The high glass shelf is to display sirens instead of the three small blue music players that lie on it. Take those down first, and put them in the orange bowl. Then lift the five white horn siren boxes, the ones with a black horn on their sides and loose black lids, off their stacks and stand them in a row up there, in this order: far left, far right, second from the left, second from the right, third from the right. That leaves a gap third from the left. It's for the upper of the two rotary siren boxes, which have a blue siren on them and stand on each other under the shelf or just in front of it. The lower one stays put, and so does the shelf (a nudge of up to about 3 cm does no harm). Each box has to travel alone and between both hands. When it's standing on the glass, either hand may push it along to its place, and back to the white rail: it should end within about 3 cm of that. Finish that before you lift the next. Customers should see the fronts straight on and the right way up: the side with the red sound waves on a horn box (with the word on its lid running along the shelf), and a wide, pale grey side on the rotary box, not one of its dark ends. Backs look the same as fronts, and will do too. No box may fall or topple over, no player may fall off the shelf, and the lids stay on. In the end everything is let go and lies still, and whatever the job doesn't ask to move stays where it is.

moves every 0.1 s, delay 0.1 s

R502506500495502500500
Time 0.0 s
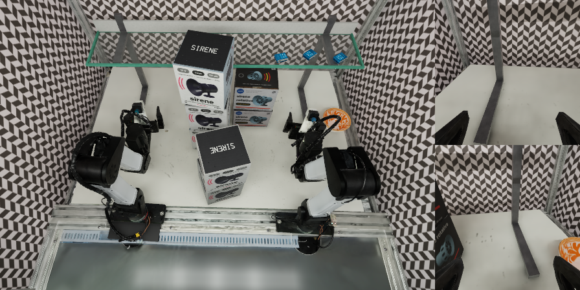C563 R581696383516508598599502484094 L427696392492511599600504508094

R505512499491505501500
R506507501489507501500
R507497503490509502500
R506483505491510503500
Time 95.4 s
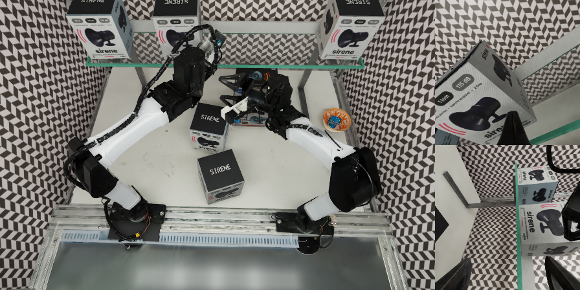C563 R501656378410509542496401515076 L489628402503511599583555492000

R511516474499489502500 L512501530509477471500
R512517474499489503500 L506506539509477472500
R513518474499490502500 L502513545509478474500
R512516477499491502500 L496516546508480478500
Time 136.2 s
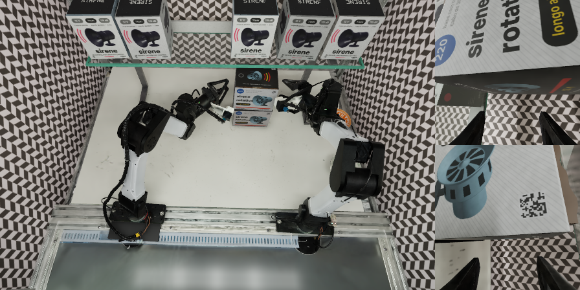C563 R558679402438525575506407536058 L508682408575482563501596526059

R497504497497499501500
R498504497
R499503498
R499502498
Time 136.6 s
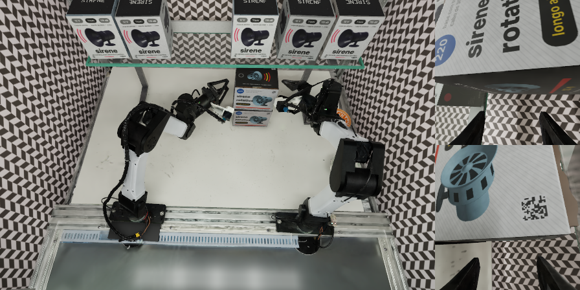C563 R558679402438526574507408538058 L508682408575482563501596526059

R499501499
hold
hold
hold
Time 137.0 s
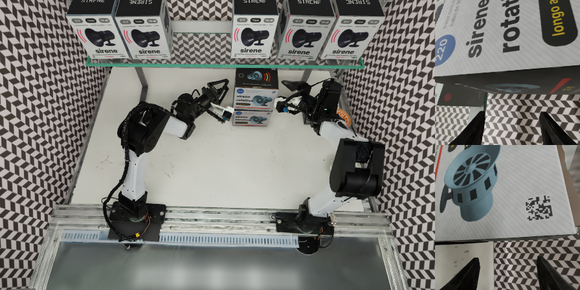C563 R558680401437526573507408539058 L508682408575482563501596526059

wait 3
R495499500501499500500 L507500496500497500500
R490499501501497500500 L514501492499495500500
R488499501 L516501493499496500500
R488499502 L513501496499497500500
R488499501501498501500 L507501499500499500500
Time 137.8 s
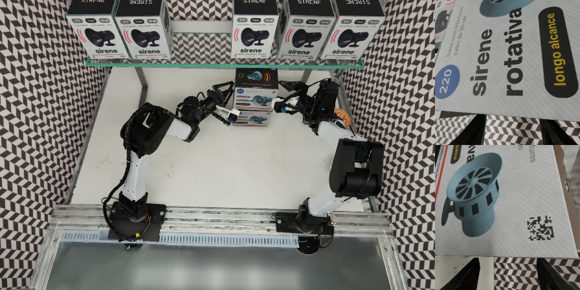C563 R554680401435526571506408539058 L513682405574482564501597526059

R487498500501497501500 L510502498500502501500
R476495493502491503500 L524503485500509502500
R462492486503484504500 L538504471501517503500
R450487479504478505500 L549500459502522503500
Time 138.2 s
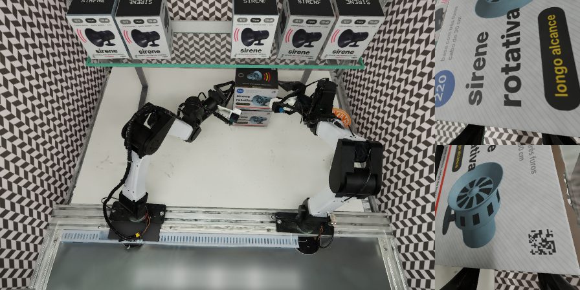C563 R553680401435526571506408540058 L513682406573482566500596526059

R438483473505472506500 L560495446504528502500
R440468473508472506500 L557478446506527501500
R441453473511472506500 L555460446509527499500
R442441474513473506500 L554448444510527498500
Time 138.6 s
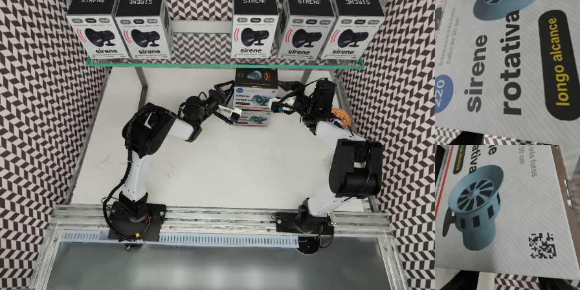C563 R552679401435527571506409541058 L514682407572482567500597526059

R442429473515473506500 L553437441512528497500
R441431472517472506500 L552439438513529497500
R442435470518472505500 L553443437514529496500
R443443469518472505500 L554450436514530497500
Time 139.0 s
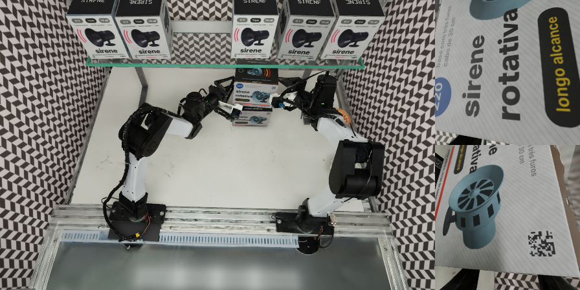C563 R552675402435528571507410542058 L514677408571482568500597525059

R443449470517472505500 L554457436513530498500
R443450470517472505500 L554458436513530498500
R443449471518472505500 L554457436513530497500
R443448471518472506500 L554456436513530497500
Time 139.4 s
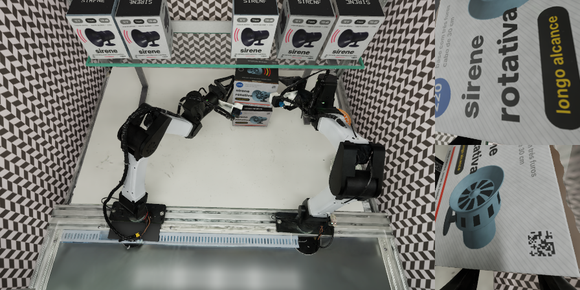C563 R552675402435529570507410543058 L514677408571483568499597525059

R443448471519472506500 L554455436514530497500
R443448471519472506500 L554455436513530497500
R446450464518471505500 L553455432514529497500
R449452457517471505500 L553454427514528497500
R454454444516471505500 L554456415514528497500
R460459432515471505500 L555459404513528497500
R464464424513471505500 L555463394512528498500
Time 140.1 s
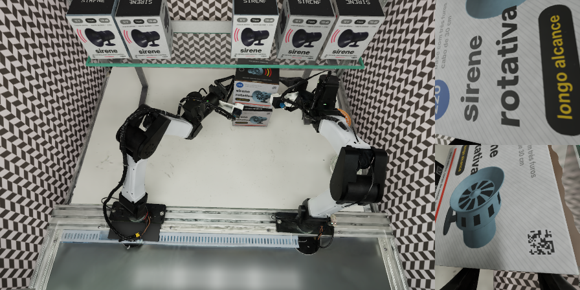C563 R552673396436529571507410543058 L515675404570483569500597524059

R464466421513470505500 L552463392512528499500
R462464419513469505500 L546462391512528499500
R461463417513469506500 L541460391512528499500
R459460419512469507500 L536460394512528499500
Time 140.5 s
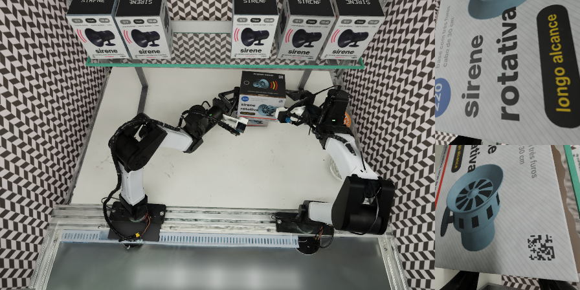C563 R556672380438531572507410544058 L518675387572485568498597523059

R457460421512469507500 L533462398511527499500
R455460426511469507500 L528464405509527499500
R454460430510469508500 L526466410508527500500
R452457436510470508500 L522467415506527501500
